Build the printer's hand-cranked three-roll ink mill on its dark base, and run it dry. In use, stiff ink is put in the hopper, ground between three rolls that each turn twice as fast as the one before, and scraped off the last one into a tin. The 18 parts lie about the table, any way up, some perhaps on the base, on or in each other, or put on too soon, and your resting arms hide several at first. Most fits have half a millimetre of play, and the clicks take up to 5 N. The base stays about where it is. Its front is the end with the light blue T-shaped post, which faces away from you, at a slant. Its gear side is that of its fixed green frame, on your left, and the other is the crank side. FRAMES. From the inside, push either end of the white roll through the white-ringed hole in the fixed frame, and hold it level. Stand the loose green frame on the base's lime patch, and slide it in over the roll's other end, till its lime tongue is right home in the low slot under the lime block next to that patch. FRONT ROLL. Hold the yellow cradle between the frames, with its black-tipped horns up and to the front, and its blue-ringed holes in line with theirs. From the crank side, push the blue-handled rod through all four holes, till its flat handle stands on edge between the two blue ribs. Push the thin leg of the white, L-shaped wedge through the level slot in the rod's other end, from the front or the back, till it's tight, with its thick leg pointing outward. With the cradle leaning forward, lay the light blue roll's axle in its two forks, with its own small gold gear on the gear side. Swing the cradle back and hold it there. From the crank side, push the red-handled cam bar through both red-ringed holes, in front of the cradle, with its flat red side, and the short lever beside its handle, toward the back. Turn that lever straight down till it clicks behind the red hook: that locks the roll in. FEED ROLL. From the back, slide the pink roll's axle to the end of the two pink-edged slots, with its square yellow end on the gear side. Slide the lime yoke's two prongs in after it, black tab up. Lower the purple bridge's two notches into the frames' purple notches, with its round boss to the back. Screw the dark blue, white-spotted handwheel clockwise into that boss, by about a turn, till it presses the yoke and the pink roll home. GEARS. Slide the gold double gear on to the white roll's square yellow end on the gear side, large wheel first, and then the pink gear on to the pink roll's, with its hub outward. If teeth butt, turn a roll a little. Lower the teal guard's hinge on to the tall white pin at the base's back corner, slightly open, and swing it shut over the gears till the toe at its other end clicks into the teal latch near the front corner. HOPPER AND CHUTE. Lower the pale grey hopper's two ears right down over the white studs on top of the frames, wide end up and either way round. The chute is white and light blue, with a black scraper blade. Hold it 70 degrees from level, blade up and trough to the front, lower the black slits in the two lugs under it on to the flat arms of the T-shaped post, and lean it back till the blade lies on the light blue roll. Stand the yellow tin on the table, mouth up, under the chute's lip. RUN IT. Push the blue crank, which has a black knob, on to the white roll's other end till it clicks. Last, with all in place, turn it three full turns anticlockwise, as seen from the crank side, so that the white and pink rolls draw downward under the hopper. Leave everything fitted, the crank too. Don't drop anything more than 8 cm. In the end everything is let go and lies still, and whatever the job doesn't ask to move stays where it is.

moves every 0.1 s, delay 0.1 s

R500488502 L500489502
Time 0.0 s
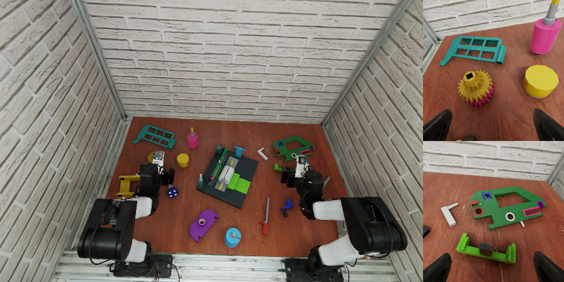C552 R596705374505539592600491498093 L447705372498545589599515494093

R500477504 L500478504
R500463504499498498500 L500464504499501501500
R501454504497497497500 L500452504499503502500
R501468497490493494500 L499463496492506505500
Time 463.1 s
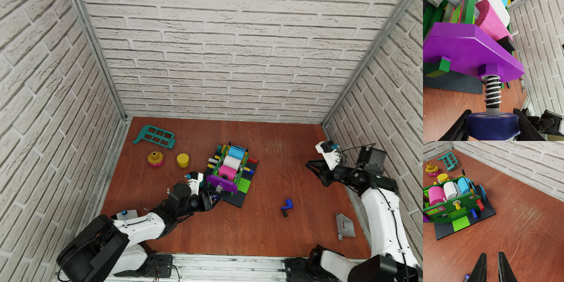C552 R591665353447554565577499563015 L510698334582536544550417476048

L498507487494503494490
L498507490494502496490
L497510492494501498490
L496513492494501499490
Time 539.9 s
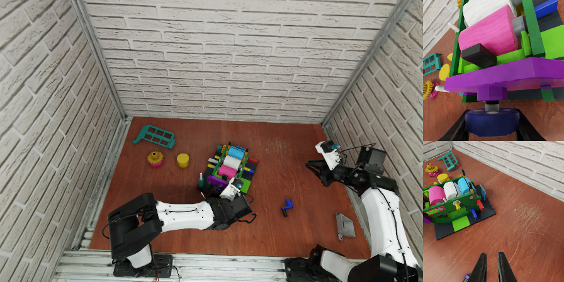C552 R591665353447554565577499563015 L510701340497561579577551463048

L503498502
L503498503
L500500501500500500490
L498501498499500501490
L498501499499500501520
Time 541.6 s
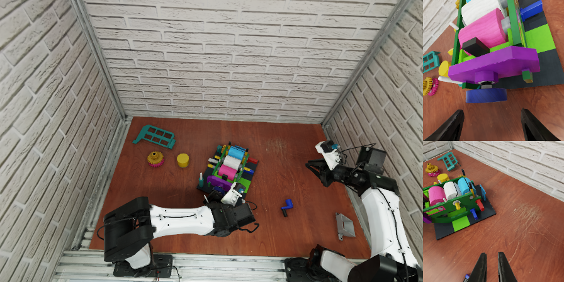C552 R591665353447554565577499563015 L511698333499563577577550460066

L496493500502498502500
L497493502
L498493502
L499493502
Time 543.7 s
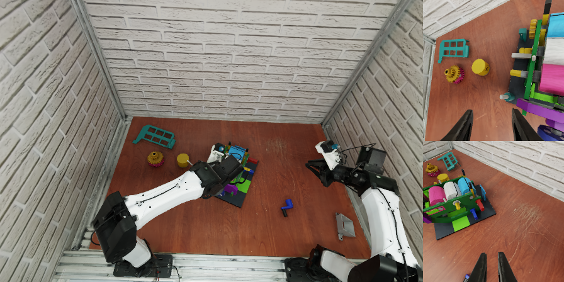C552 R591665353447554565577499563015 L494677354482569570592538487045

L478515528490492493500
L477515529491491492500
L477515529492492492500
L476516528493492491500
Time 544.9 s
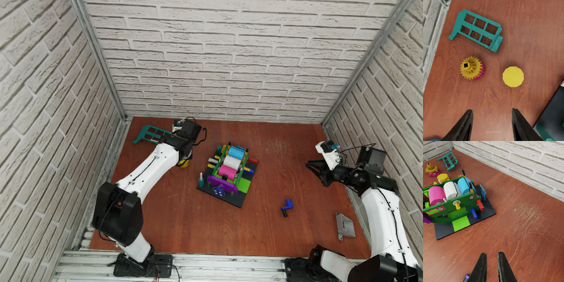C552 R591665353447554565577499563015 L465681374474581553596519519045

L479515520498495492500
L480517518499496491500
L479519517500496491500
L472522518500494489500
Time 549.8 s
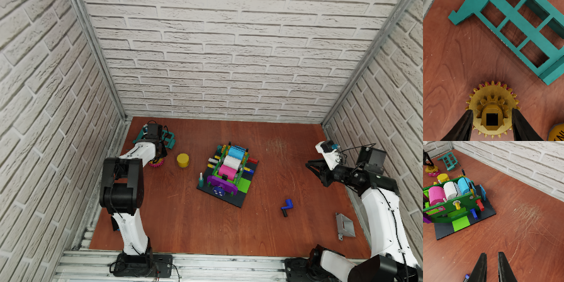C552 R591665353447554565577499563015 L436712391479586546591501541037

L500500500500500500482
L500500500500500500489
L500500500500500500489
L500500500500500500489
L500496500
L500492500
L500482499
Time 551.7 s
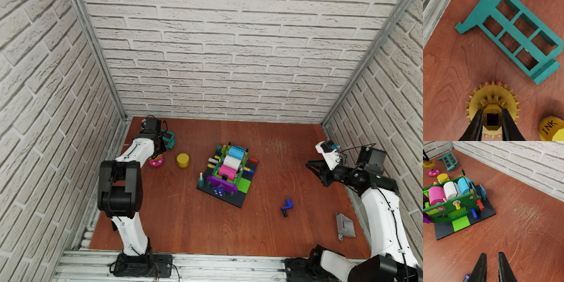C552 R591665353447554565577499563015 L436705391479586547591500541022

L500502499
L500502499
L500502499
L500502499
L500502500
L500502499
L500502499
L500502500
L504489504499500499490
L508476508500501498490
L525462514500503491490
L540457518500505483490
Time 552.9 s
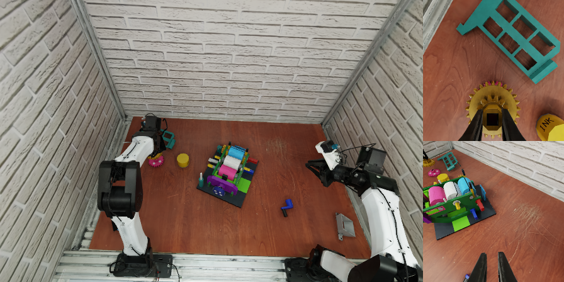C552 R591665353447554565577499563015 L436700392479586546591500541022

L552462512498506478490
L559473505494507474490
L561482495490508473490
L561483492489508472490
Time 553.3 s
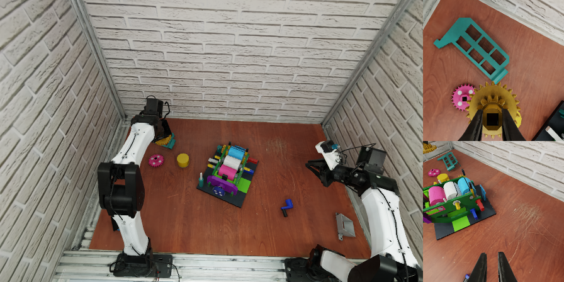C552 R591665353447554565577499563015 L449683399498586552592480535022

L560479488488508472490
L561475487489508472490
L559476484488508472490
L558478481486508473490
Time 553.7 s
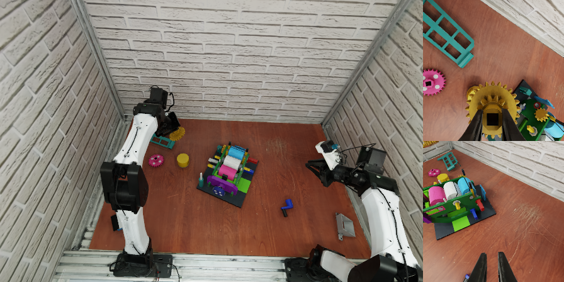C552 R591665353447554565577499563015 L464673397523586546587460530022

L555482479485508473490
L553484479484508473490
L549489479483508473490
L546491481483508473490
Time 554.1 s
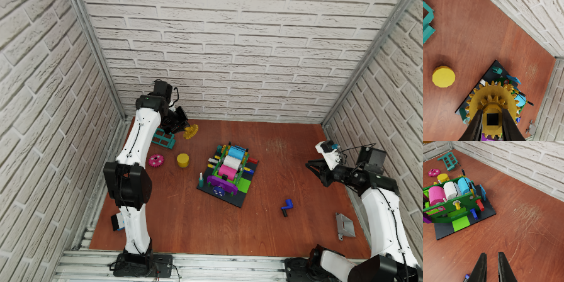C552 R591665353447554565577499563015 L478664393546581536577443529022

L542497485482508473490
L539501487482508474490
L534510493482508474490
L530518496482507474490
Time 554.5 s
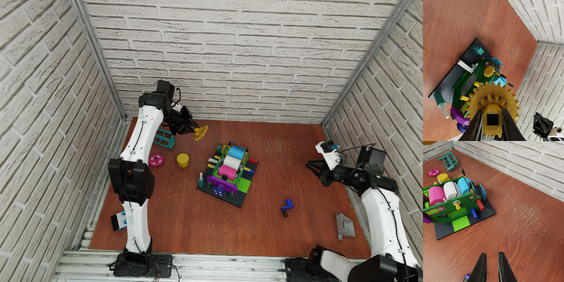C552 R591665353447554565577499563015 L488663390565572522564432534022

L522529501482506474490
L516538504483505475490
L510537507486504479490
L505538507488502480490
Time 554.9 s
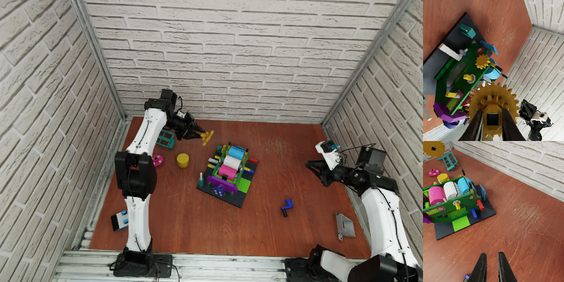C552 R591665353447554565577499563015 L493672389579560508552426544022

L503537505490502479490
L503538503490501479490
L503540501491501480490
L504538499492501481490
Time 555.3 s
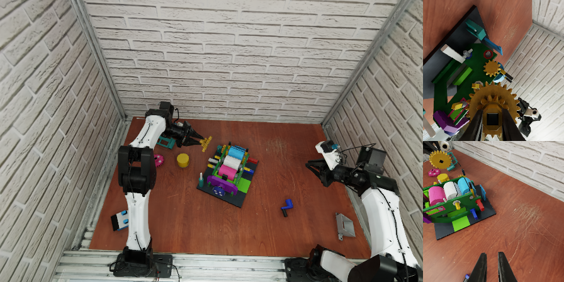C552 R591665353447554565577499563015 L492685390587549503541425552022

L505531497494501483490
L505523498495501485490
L507517497496500488490
L509514496497500490490
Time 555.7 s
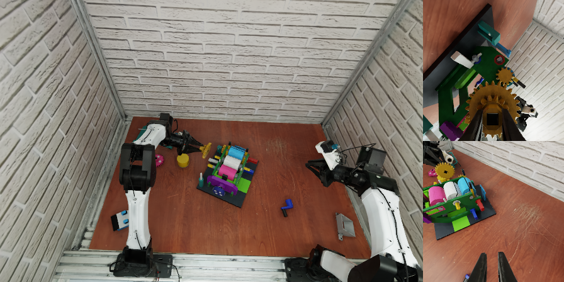C552 R591665353447554565577499563015 L492695389592540501533424556022

L510512494497501492490
L511507495498501493490
L510500497499501493490
L511499495498501493490
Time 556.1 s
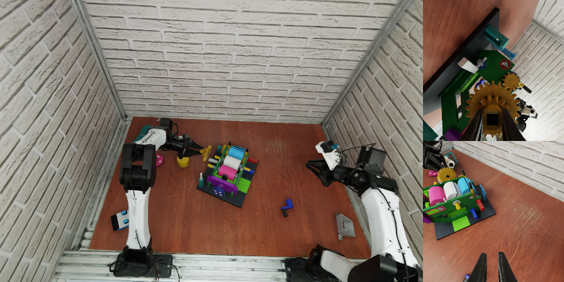C552 R591665353447554565577499563015 L493700388593538502530423557022

L513495493498502494490
L516493492498502494490
L516490492499502494490
L513488493499502494490
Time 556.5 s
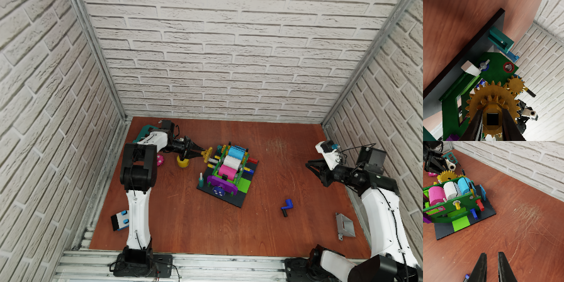C552 R591665353447554565577499563015 L494703388593537502529424558022

L510485495500502494490
L507485496501502495490
L507486495500502495490
L507486495500502495490
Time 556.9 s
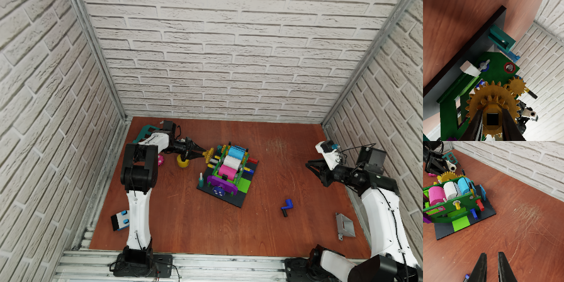C552 R591665353447554565577499563015 L496703388593537502529424559022

L507487495500502495490
L506488495500502495490
L504492496500502496490
L502497498
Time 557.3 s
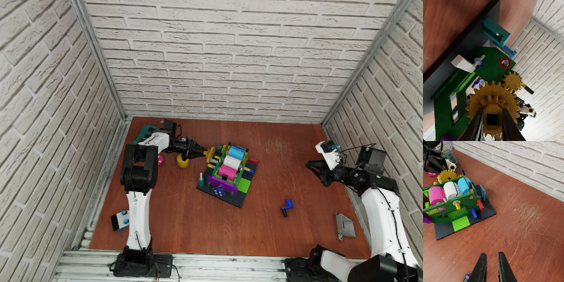C552 R591665353447554565577499563015 L497700387594534501527423558022

hold
hold
L500502500
L500502500
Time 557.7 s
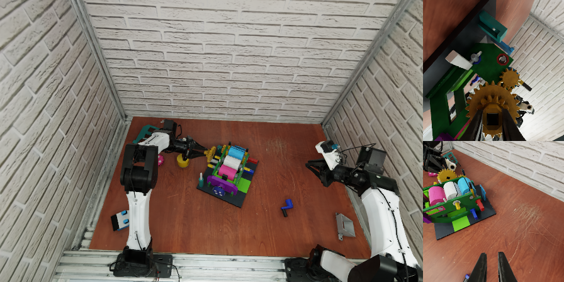C552 R591665353447554565577499563015 L497699386595532500526423558022

L500502500
L500502500
L500502500
L500502500
hold
L500502500
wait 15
L501501500
L503501499
L504502498
L505501497
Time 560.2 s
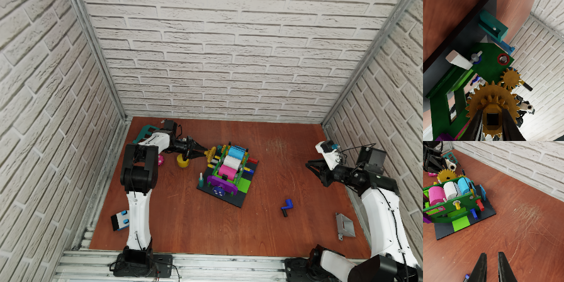C552 R591665353447554565577499563015 L498699386595532500526422557022

L505499498
L505496499
L504494500
L502492501
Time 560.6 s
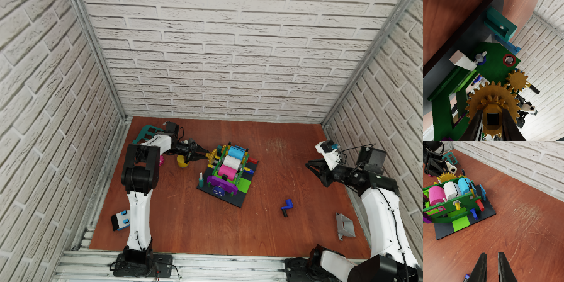C552 R591665353447554565577499563015 L500702385595532499527423558022

L501491502
L500490502
L499490502
L499490501
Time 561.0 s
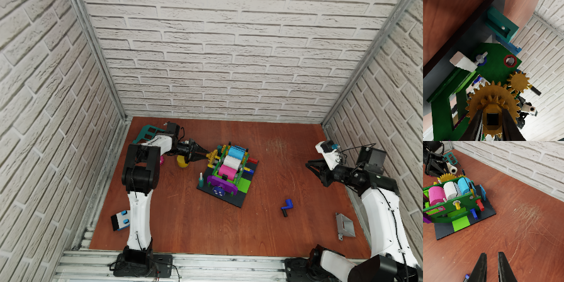C552 R591665353447554565577499563015 L500702385595532499526423558022

L499490501
L500492501
L500495501
hold
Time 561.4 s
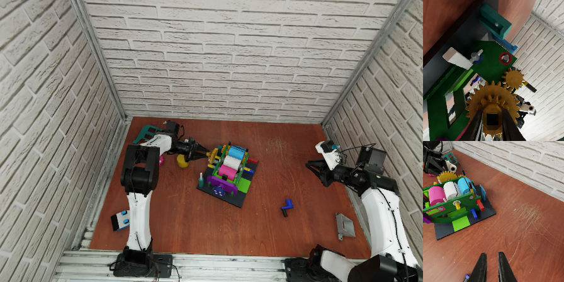C552 R591665353447554565577499563015 L500699385595532500526423558022

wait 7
L502501499498500501490
L504502498497500501490
L506501497495500502490
L507501496494501502490
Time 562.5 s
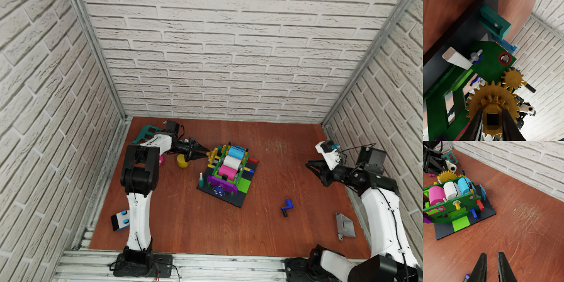C552 R591665353447554565577499563015 L500699385595533500526423558022

L506500497498501500490
L504500498502501499490
L504500499503500499490
L503500498
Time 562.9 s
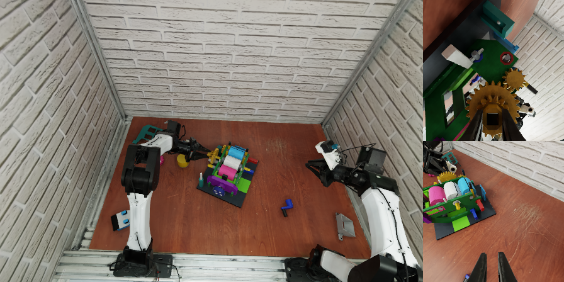C552 R591665353447554565577499563015 L501699384594533500527424559022

L503500499
L503500499
L503500499
L503500499
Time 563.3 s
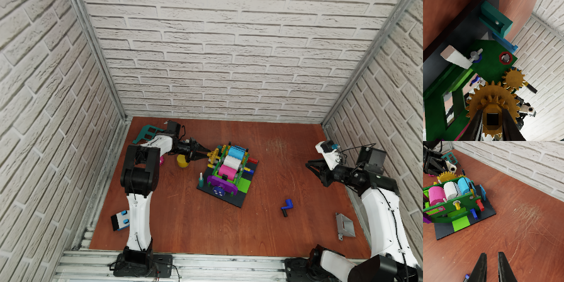C552 R591665353447554565577499563015 L501699384595533501526423559022

L503500499
L503500499
L503500499
L503500499
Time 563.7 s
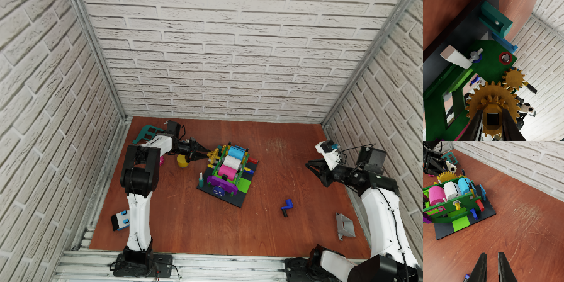C552 R591665353447554565577499563015 L501699384595532501526423559022

L503500499
L503500499
L503500499
L502500499
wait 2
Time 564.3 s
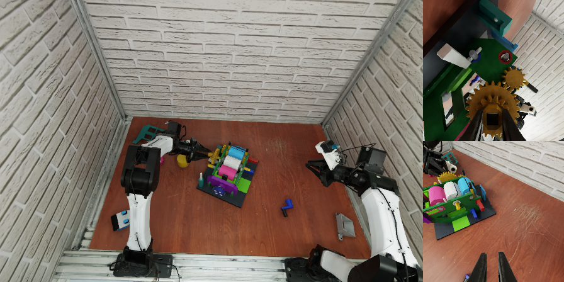C552 R591665353447554565577499563015 L503699384595532500527423558022

L493501503
L492501503
L492501503
L493501502
